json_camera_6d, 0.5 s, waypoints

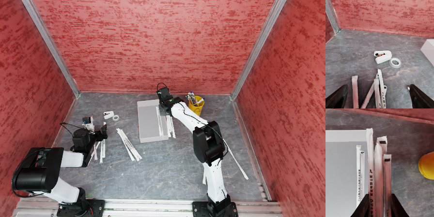R 32 8 984, 1 7 100, 99 -13 0, 28. L -369 104 938, -1 -51 86, 100 -6 -3, 90. Camera 894, 1 -63 -78
{"right": {"position": [0.032, 0.008, 0.984], "rotation": [-0.131, -0.989, 0.069, 0.991, -0.131, -0.003], "gripper": 0.028}, "left": {"position": [-0.369, 0.104, 0.938], "rotation": [-0.070, -0.856, -0.513, 0.998, -0.063, -0.030], "gripper": 0.090}}

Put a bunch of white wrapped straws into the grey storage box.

{"right": {"position": [-0.023, 0.005, 1.035], "rotation": [-0.191, -0.978, 0.088, 0.981, -0.193, -0.012], "gripper": 0.027}, "left": {"position": [-0.369, 0.103, 0.938], "rotation": [-0.070, -0.855, -0.513, 0.998, -0.063, -0.030], "gripper": 0.090}}
